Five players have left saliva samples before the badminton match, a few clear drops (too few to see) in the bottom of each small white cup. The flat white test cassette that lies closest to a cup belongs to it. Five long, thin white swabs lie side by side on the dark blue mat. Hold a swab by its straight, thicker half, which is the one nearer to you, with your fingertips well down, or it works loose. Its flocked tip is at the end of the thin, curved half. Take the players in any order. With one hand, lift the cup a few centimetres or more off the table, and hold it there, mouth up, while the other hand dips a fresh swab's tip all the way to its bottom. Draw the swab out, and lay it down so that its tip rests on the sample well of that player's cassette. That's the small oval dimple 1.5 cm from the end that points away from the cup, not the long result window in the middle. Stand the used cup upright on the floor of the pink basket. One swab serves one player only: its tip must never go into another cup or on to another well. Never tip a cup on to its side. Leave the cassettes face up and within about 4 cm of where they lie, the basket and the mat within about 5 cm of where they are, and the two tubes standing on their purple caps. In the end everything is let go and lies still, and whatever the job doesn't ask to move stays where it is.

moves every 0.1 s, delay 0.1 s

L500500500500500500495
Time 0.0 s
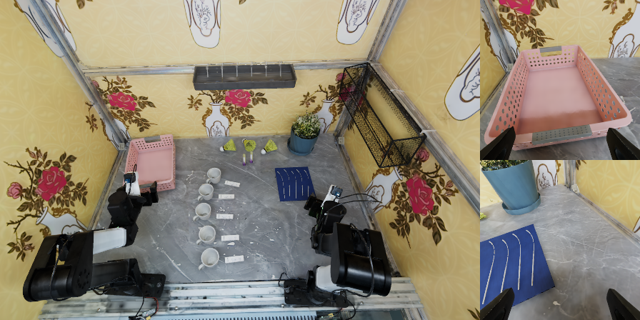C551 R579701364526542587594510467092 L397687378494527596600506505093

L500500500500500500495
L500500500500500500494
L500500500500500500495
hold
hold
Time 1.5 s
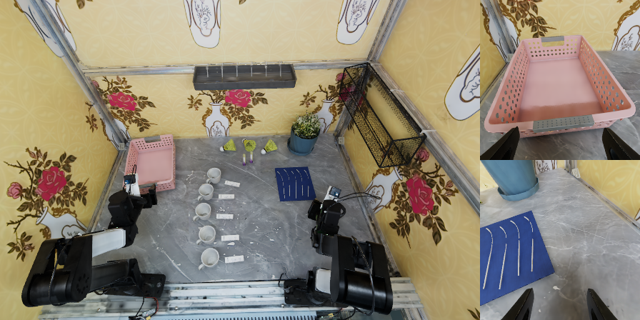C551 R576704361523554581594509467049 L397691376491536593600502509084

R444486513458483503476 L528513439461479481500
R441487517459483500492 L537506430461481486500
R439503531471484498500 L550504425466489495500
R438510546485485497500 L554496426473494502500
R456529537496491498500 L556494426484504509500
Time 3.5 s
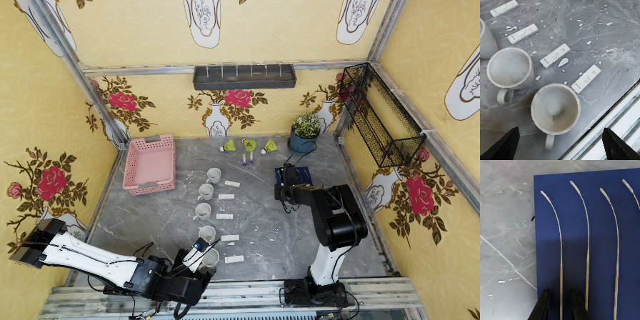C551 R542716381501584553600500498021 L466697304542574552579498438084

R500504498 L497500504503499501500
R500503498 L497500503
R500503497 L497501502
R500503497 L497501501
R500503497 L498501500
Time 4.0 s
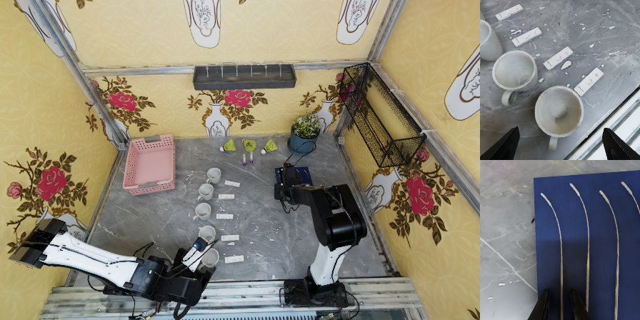C551 R542716382501584554600500498021 L466696305542573555580499439084

R500503497 L498501500
R500503497
R500503497
R500503497
R500503497
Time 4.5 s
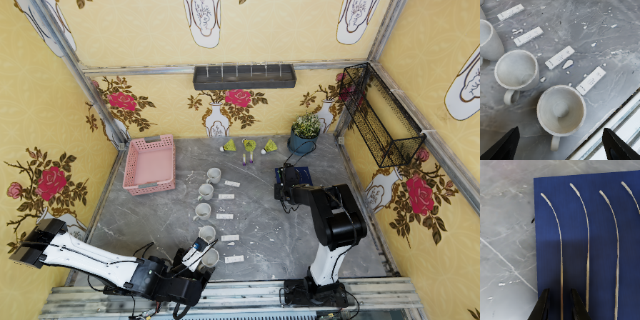C551 R542716382501584554600500498021 L465696305541573555580501439084

R500504498498499500487 L503499498500504500500
R500504500498499500487 L505498496500508499500
R502504500498500500493 L512499497500510497500
R504504499 L519499498499511494500
R504504497498500499495 L522505504498505493500
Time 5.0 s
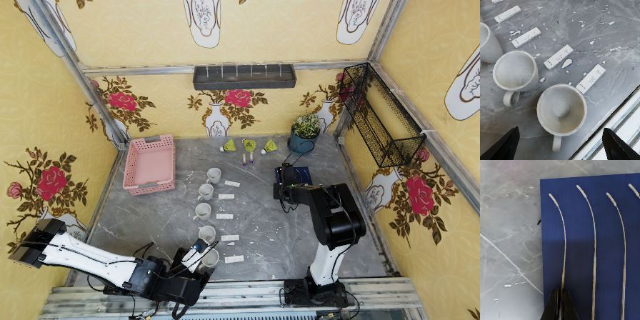C551 R541716383500584554600500499005 L465697305543572554576502435084

R504504497 L521510511497500493500
R504502496 L518514514498496495500
R505500496 L516516513498496497500
R504499495 L513512508498497498495
R504499494497501499500 L510508505498499498495
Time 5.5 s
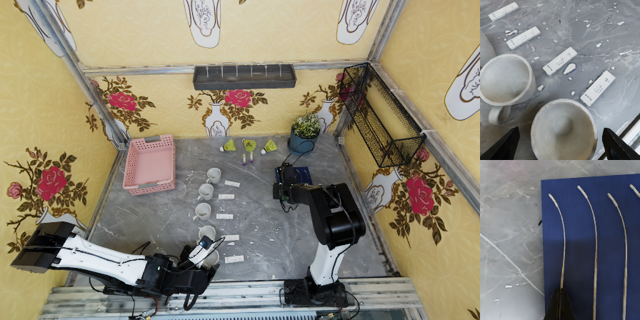C551 R541716383500584554600501499001 L468704310541572556579503438083

R505491488495501498500 L508502502498500498494
R506482483493500498500 L507500500498501498494
R506459477495494491500 L506499500498501498494
R504438473498488485500 L506499499498501498494
R497419468504474472500 L506499499498501498494
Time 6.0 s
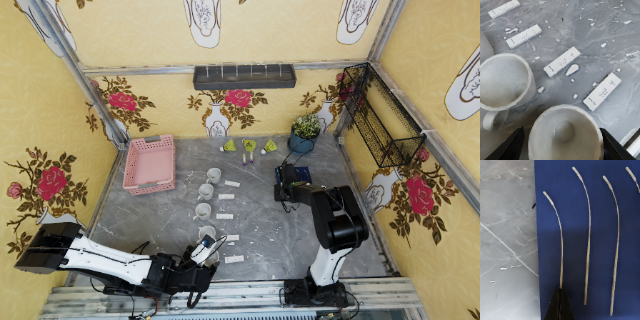C551 R543714376503589546600496501001 L469705311540572556580503440073

R487408465509462463500 L506499499498501498494
R479409458510452457500 L506499500498501498494
R480415452509449453500 L505499499499501499494
R481419452510447451500 L503499499499501499494
R481419452512446450500 L502499499500500499494
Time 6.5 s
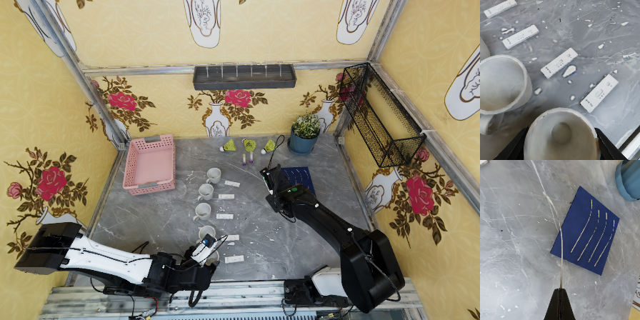C551 R534686359513582556574454549001 L470705311542572555579501439063

R477418456517446452500 L496496501500500502494
R474417458521446455500 L490493501501500505495
R471429458526447458500 L492480499500504505495
R469440458530448461500 L496468497500507505507
R468458455533450463500 L505458496500513501500
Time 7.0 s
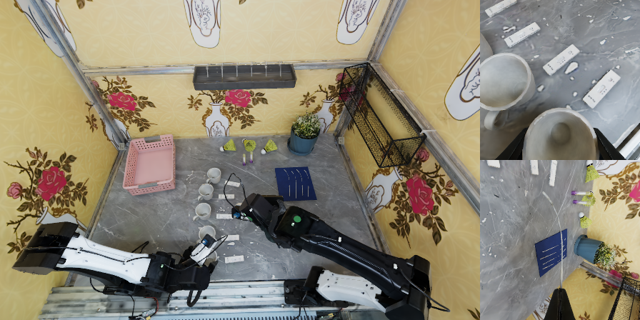C551 R518662339501563578488423563001 L468704311540574554578503437062

R466471453535452465500 L510456495500516498500
R457480452536457470500 L507470498501517498500
R447480451537461478500 L505481499502516498500
R447484458529472488500 L501491501501510499500
R450489465521482495500 L499497501501505499500
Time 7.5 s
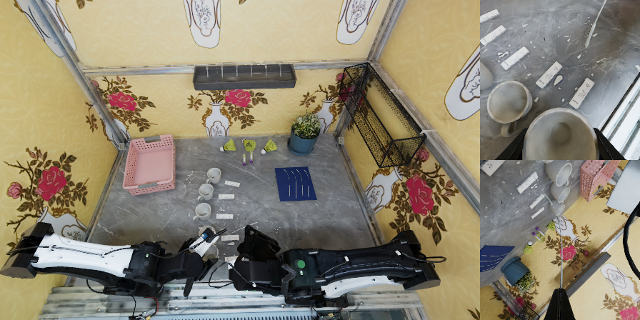C551 R499659316465539585426433500001 L471692310551573546567501426062

R463490481512493501500
R474490492507498505500
R487484499503501509500 L501496501
R493479501501502511500 L501495501500499497500
R497478501501502511500 L502496501
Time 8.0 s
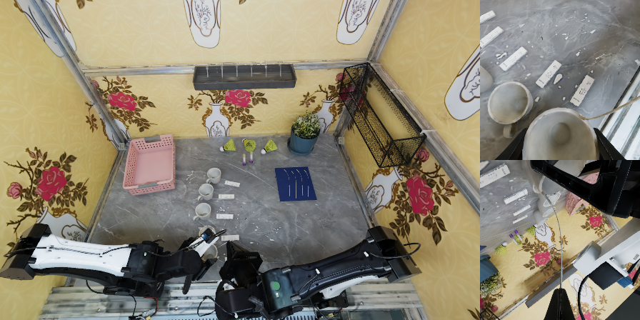C551 R487663309459533585419445482001 L470692310551574545564502423062

R497478501500501511500 L502497501
R497479501500501511500 L502498501
R497479501500501510500 L501498501
R498480501500501510500
R499484501500501508500
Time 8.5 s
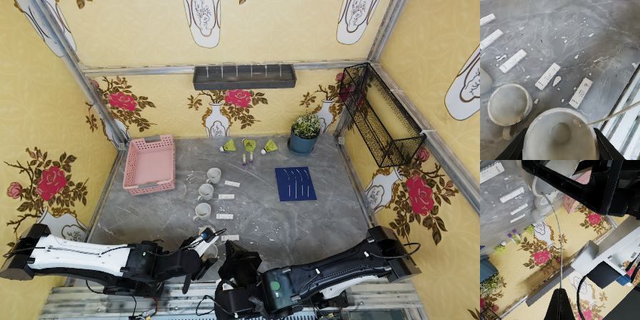C551 R487661309458530586421442482001 L471691311553572545564501423062

R500490501500501505500
R500497500
hold
hold
R499502500
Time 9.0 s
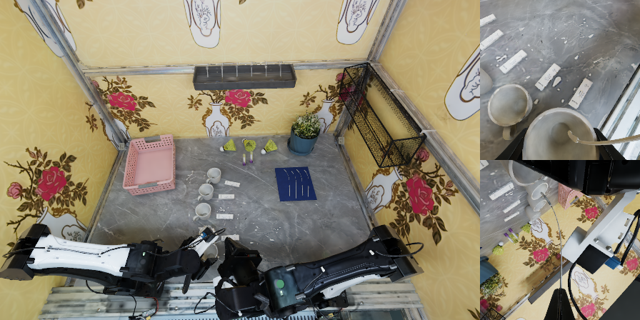C551 R486657309457528586424437482001 L471691311553572545564500424062

R500502500
R500502500
R500502500
R500502500
R500502500
R500502499
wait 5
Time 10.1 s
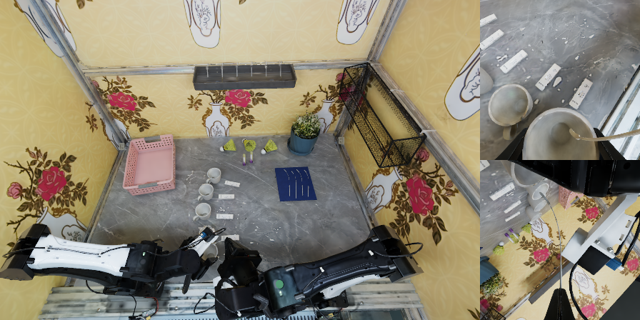C551 R486657309457528586424437483001 L471691311553572545565500424062

hold
hold
R496502500499499502500
R494505500499499504500
R491514500499499505500
R491524500499500504500
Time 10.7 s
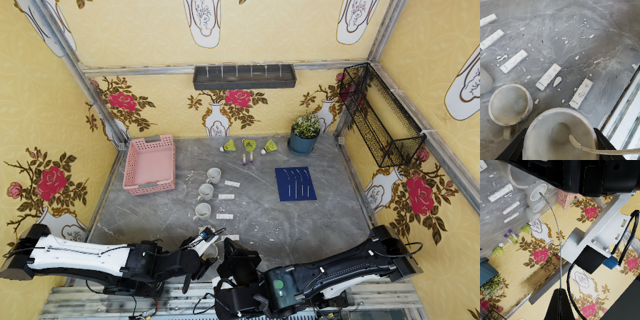C551 R486657309456527586426435483001 L471691311553572545565500424062

R491534500
R490536499
R491535500
R492532500499500502500
R495527500499500501500
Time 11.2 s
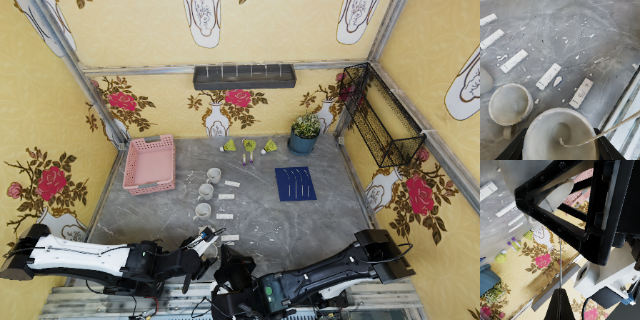C551 R483669308457527586425437482001 L471691311552572545565500424062

R497523501499500500500
R500518501
R502515502500500499500
R502511502
R502509502
